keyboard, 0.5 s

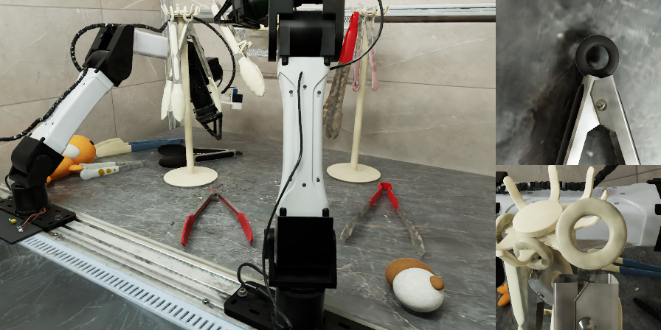R -53 -13 887, -81 30 50, 57 18 80, 25. L -96 300 1093, 35 94 -5, 23 -14 -96, 83. Camera 372, 0 34 94, 100 0 0

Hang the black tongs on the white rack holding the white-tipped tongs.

R> a8 r1 w1 i1 x25 L> d4 f7 s7
